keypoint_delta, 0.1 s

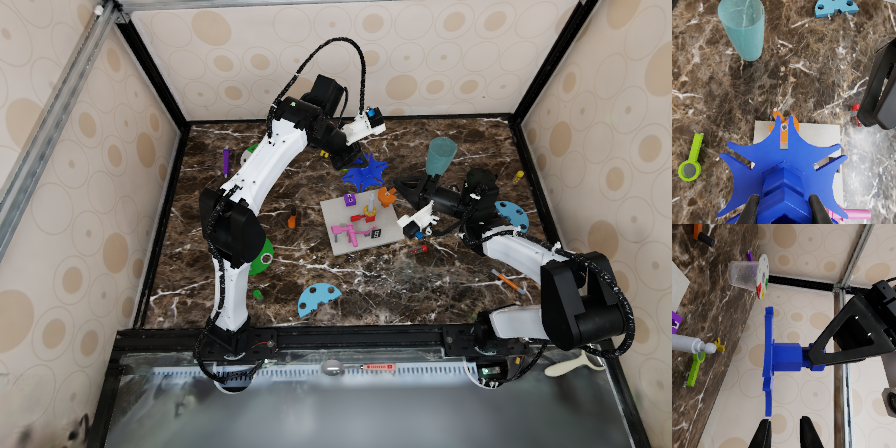R 138 705 480, -86 13 50, -18 -98 -5, 19. L 48 682 541, 64 76 13, 27 -6 -96, 29. Camera 923, -2 88 47, 100 2 0

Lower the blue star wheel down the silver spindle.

R509507493502512497500503501 L500500500492502528508498472
